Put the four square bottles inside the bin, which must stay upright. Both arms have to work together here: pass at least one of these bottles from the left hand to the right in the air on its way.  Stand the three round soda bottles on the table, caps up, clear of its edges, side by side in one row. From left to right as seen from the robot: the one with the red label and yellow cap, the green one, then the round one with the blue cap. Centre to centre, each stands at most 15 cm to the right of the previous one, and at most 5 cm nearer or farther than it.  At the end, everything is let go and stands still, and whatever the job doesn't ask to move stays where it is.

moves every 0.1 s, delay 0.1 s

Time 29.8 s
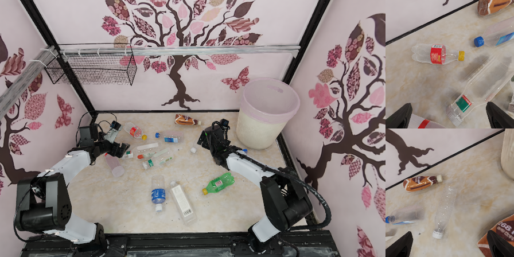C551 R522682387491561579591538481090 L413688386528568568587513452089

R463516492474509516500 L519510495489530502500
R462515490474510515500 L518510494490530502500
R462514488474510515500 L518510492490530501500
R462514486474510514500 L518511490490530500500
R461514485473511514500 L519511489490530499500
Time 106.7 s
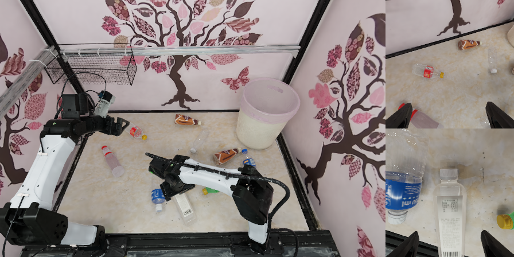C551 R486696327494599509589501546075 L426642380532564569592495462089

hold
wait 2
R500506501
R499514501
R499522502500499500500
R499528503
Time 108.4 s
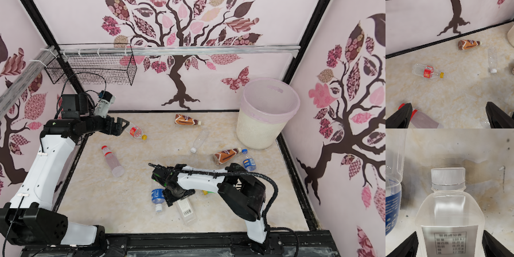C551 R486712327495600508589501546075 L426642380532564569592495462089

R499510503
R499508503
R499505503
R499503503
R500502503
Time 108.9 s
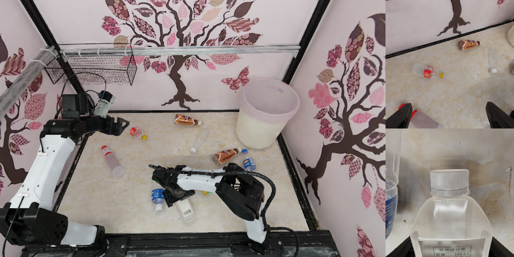C551 R486714327495600508589501546075 L426642380532564569592495462089

R500502502
R500502502
hold
R500500501501499500465
R500500500501499500465
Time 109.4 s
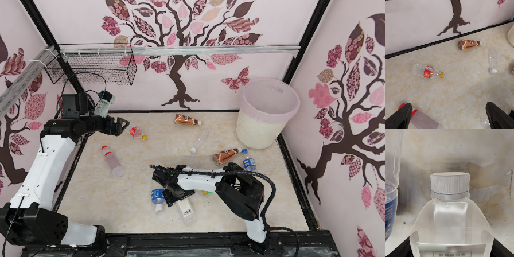C551 R486715327494599509588501547075 L426642380532564569592495462089

R501500500500500499481
R501500500500500499487
R501500500500500499487
R501500500500500499487
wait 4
R501486500
R500472500
R505452506502501501490
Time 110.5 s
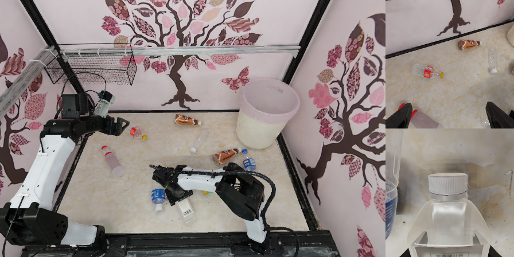C551 R486714327495600508588501548054 L426642380532564569592495462089

R508435513504502504490
R519425523507503506490
R527421531510504507490
R532425536512505507490
R534431537513505507490
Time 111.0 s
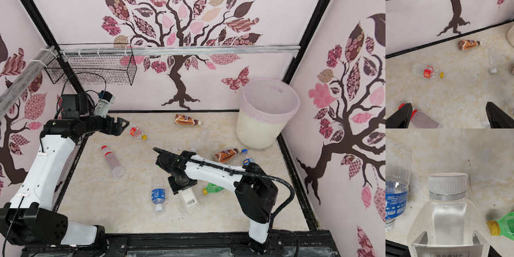C551 R492695334493599512590501544054 L426642380532564569592495462089

R534435538515505507490
R534435540517505507490
R534434542519506508490
R534433543520506508490
R536434543521506508490
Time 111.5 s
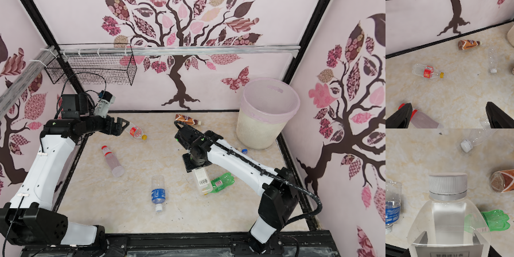C551 R506675350489595528594501534054 L426642380532564569592495462089

R536433542521506508490
R537433542522506508490
R536431541524506509490
R537430540525505508490
R536428540526505508490
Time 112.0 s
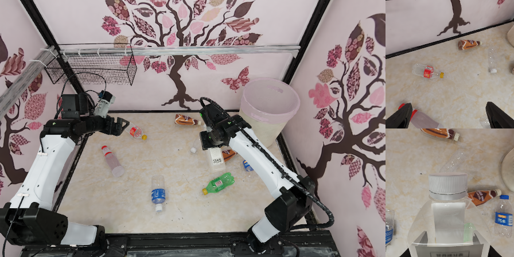C551 R522658366488588546597501523054 L426642380532564569592495462089

R536424541527505509490
R536423540528505509490
R536423538528504508490
R536424538529504508490
R536424538529503507490
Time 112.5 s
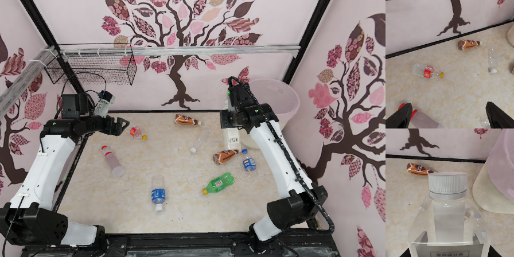C551 R541639381491574566599502511054 L426642380532564569592495462089

R536427539528503506490
R536430540528503505490
R537432539527503504490
R538435537527502504490
R538434536527502503490
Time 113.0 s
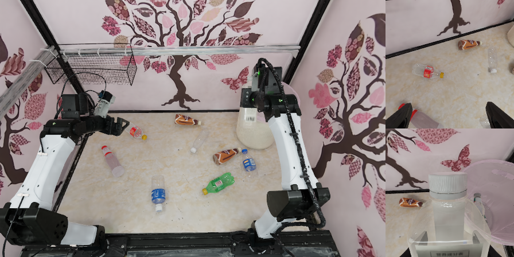C551 R559621395496557582600505501054 L426642380532564569592495462089

R534441533525501502490
R529446530524500502490
R520453524521499501490
R520461524519499501490
R522465527518499501490
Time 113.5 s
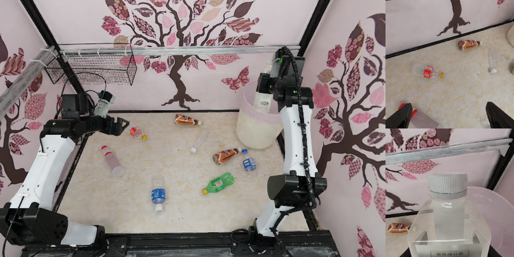C551 R575613407501543590600507495054 L426642380532564569592495462089

R517467521516499500490
R516476522514499501490
R514482522512498501490
R513488523511498501490
R513494524510498501490
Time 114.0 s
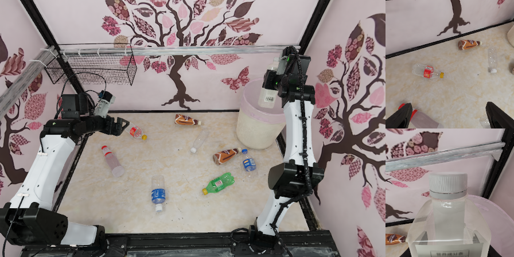C551 R583615415503541591599509493054 L426642380532564569592495462089

R509499521508498502490
R506501520507498502490
R503508519505498502490
R503514519503498503490
R502521518501499503490
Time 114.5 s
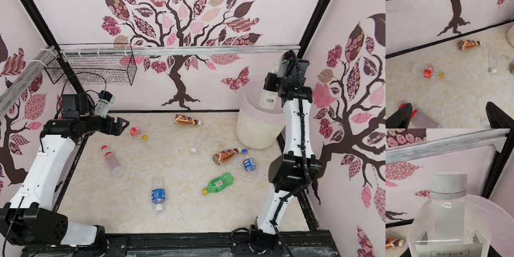C551 R588625422502544590599511492054 L426642380532564569592495462089

R502523518500499504490
R501515514502499504490
R499516514502499504490
R498518513502499504490
R498518514502499504490
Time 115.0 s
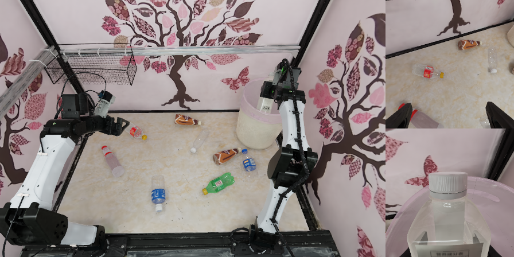C551 R589640425501553585599513490054 L426642380532564569592495462089

R497522514501499504490
R496520513501499505490
R495516512502499504490
R495508511503499504490
R495503511505499503490
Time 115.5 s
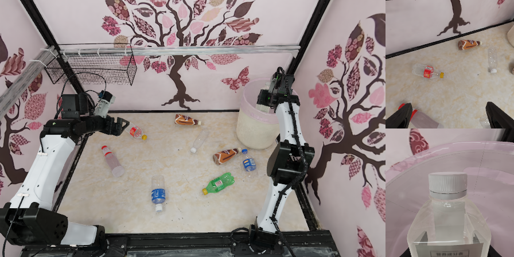C551 R589656427500562578598516488054 L426642380532564569592495462089

R496500511505499503490
R496499510505499503490
R496497510505499503490
R495497510506499503490
R495496509506499503490
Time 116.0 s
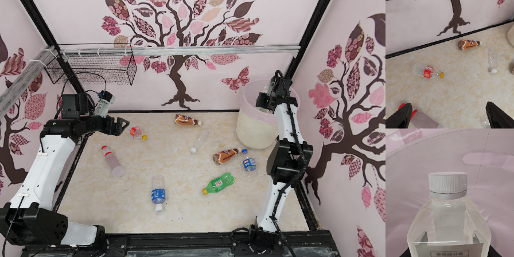C551 R589661427499565576598517487054 L426642380532564569592495462089

R494497509505499503490
R494495510506498502490
R495493510506498502490
R494491510507498502490
R494489510507498502490
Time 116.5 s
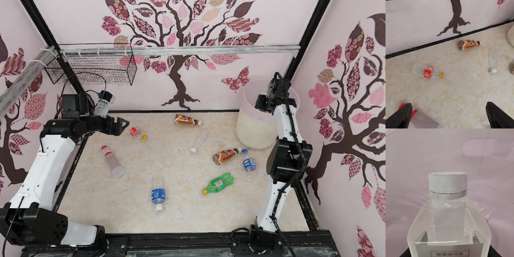C551 R589664427499566575597518486054 L426642380532564569592495462089

R494488509507498502490
R495487509507498502490
R495487509507499502490
R496488508507499501490
R496490507505499501490
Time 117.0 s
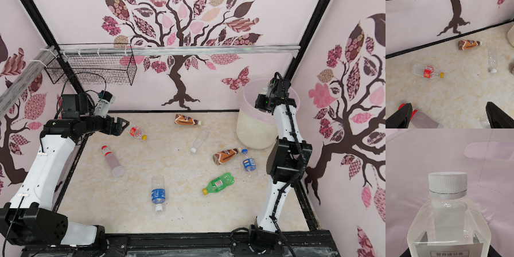C551 R589663428497565576597519487054 L426642380532564569592495462089

R497493504503499500490
R498494502
R499495501
R501496500
R501496500
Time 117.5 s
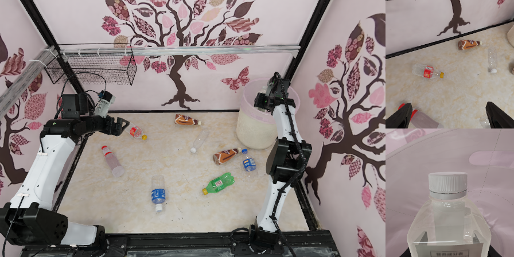C551 R588662430496562578597520488054 L426642380532564569592495462089

R501496500
R501496500
R501496500
R501497500
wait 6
R500501499500500500521
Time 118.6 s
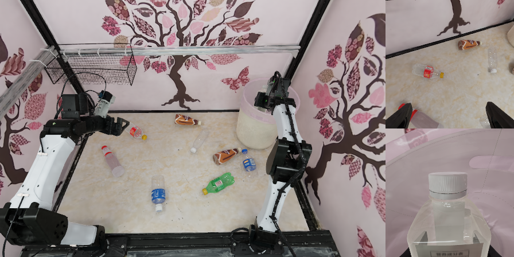C551 R588661430496562579597520489054 L426642380532564569592495462089

R501501499500500500521
R500500500500500500516
R500500500
R500501500
R500501500
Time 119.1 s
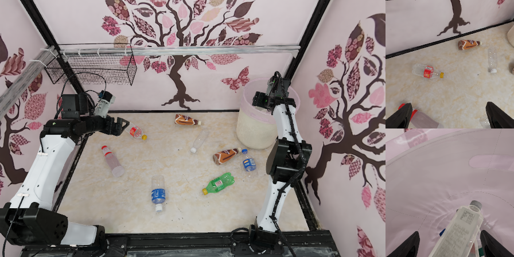C551 R588661430496562579597520489073 L426642380532564569592495462089

R501500500
R500500500
R500501500
R500501500
hold
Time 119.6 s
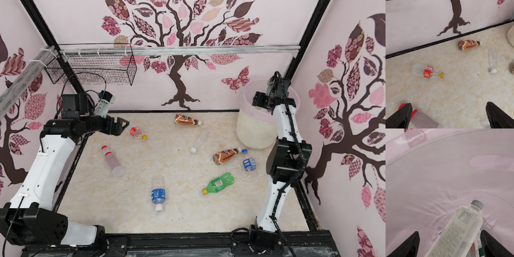C551 R588661430496562579597520489073 L426642380532564569592495462089

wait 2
R501494502502500500500 L509504498500501500500
R502488505504500499500 L518509497499503501500
R504474507507499498500 L529515495499506501500
R505461508511499496500 L535520494498506502500
R505461508511498496500 L528520495498504502500
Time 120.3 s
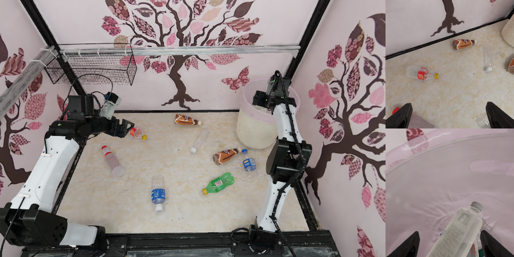C551 R588660430496561579597520489073 L431643379535564568590495457089

R503463496508497496500 L528519495498504502500
R502461485507496495500 L528518495499503502500
R502454476507496495500 L532520494499504502500
R502455476506497495500 L523516496
R500457467505497496500 L521516497499502501500
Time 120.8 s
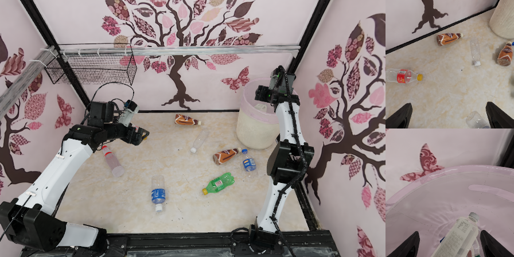C551 R589648430497553585598516493073 L447651375542567561584495447089

R498466461502496496500 L523517496499502502500
R497474454499496496500 L530522494498504502500
R499480463499496497500 L525520495498503502500
R498481461499496497500 L523523496498502502500
R496484458499496497500 L525526497498502502500
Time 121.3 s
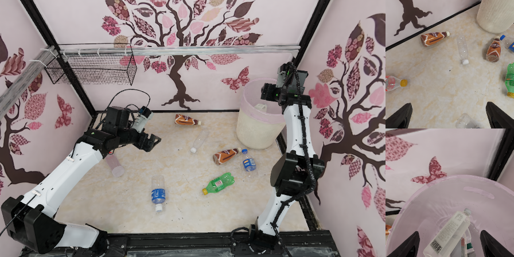C551 R589636419497550587599512496073 L458655371546568557580496440089

R495488452497496497500 L530531494497503503500
R495487460498496498500 L525527496497503503500
R495485462499497497500 L524527496498502503500
R495489462499497497500 L526528495498503503500
R494494457497496498500 L531532492498503503500
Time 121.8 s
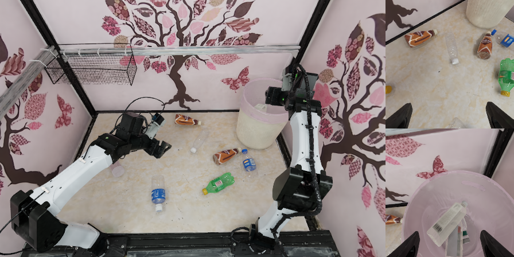C551 R589630406497550587600509499073 L469660367550569553575497434089

R496495467498497499500 L524527495497502503500
R496493472499497499500 L523528494498502503500
R494496475499497499500 L524527494498502502500
R494500473498497499500 L531531490498503503500
R496500478498498499500 L524528493498502503500
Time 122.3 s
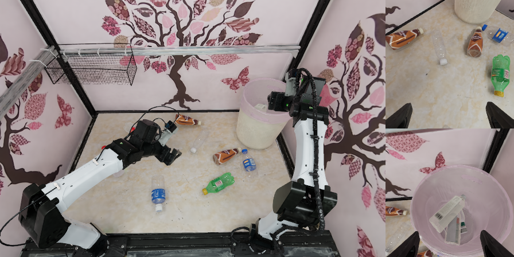C551 R588627395496551586600506500073 L482667362553570548569497428089

R497498484 L523528492498502503500
R497499490 L523529491499502503500
R497501492 L529532488499503503500
R498501492 L522529491499502503500
R498500493 L521529491499502503500
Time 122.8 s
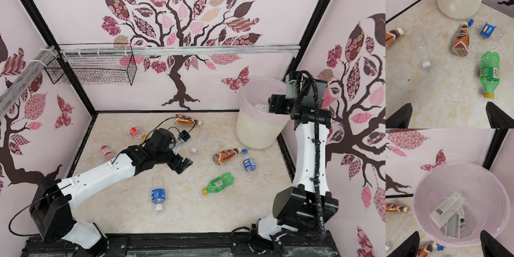C551 R587627391496552586600505501073 L494674356556571543563498422089

R499499495 L522529490499502502500
R499499498 L528532487499503502500
L522530489499502503500
L521530488499502503500
L522529488500501503500
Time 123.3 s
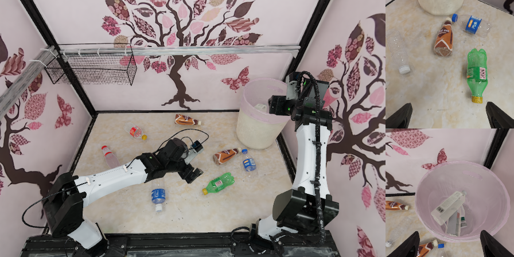C551 R587627390495552585600506502073 L505681350559571538556498417089

L526533485500502503500
L519530488499501503500
L517529489499501503500
L515525491500500502500
L514526493500500502500
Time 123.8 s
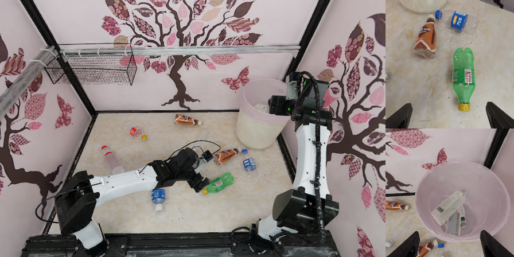C551 R587627390495552585600506502073 L514687344561572534551498414089

L513526492500500503500
L509523494
L507520497500499502500
L505519498
L505519498500499502500
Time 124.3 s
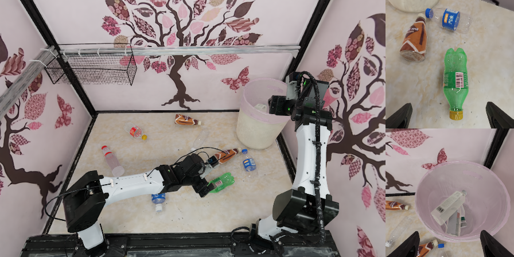C551 R587627390495552585600506502073 L519691340562571533549498413089

L504520497500499503500
L503521497500499504500
L503521497500499504500
L502519499500499503500
L501517501500498503500
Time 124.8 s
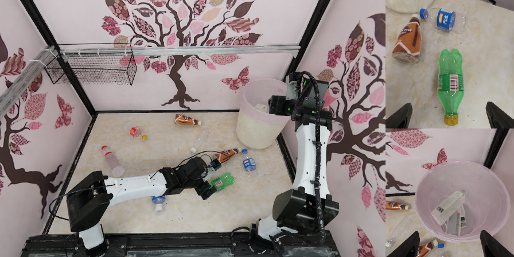C551 R587627390495552585600506502073 L522693338563571532547499412089

L499515502500498503500
L498515502499498503500
L498515502499498503500
L498515502499498503500
L498513502499498503500
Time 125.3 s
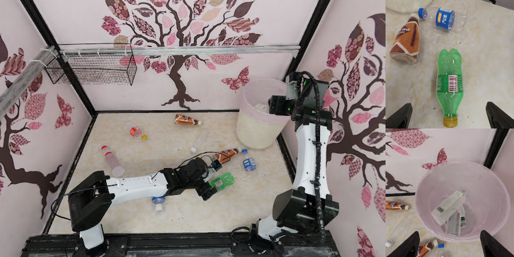C551 R587627390495552585600506502073 L522694338562571532547499412089

L498508501
L499503500
hold
hold
hold
